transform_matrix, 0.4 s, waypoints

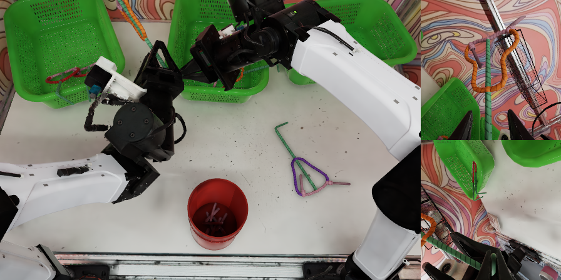R 359 45 238, 11 78 -62, -40 -54 -74, 5. L 375 98 270, 98 6 17, -12 -48 87, 38. Camera -16 15 690, 45 -3 -89, -1 -100 3
right matrix: 0.909 -0.402 0.108 0.359 -0.330 -0.537 0.776 0.045 -0.254 -0.742 -0.621 0.238; gripper: 0.005
left matrix: -0.133 -0.125 0.983 0.375 0.877 -0.477 0.058 0.098 0.462 0.870 0.173 0.270; gripper: 0.038

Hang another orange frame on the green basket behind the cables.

right gripper: 0.003
left matrix: -0.126 -0.121 0.985 0.377 0.874 -0.484 0.053 0.095 0.470 0.867 0.167 0.266
